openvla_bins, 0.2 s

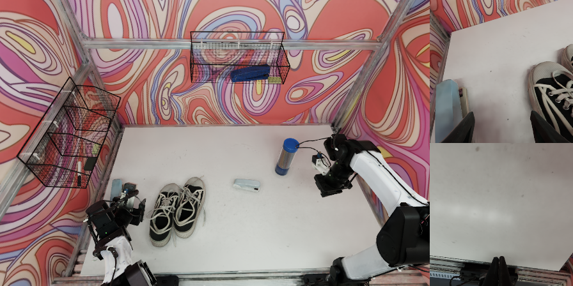R 386 180 820, -1 66 75, 98 -13 13, 0. L -292 208 852, 9 -36 93, 97 25 0, 62. Camera 884, 0 -65 -76

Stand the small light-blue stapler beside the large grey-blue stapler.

128 128 128 128 128 128 0 147 115 127 135 136 145 168
